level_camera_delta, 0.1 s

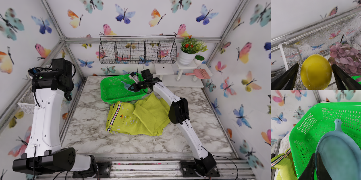R -44 685 572, -83 54 14, 44 47 77, 4. L -406 424 320, -78 59 21, 35 14 92, 87. Camera 798, 0 77 63, 100 0 0

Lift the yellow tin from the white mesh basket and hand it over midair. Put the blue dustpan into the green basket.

R502506495496499498496 L499506501498502497501
